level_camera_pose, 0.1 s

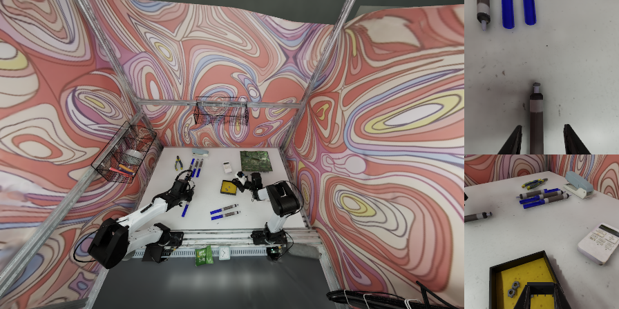R 35 831 469, -84 32 44, 47 3 88, 24. L -264 849 389, 11 82 56, 98 -1 -18, 39. Camera 921, 2 75 66, 100 -3 0
R509708367416532544547503588024 L434712347511582556598499482039

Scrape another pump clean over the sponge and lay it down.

R509708367416532544547503588000 L432713339508583555599500484040
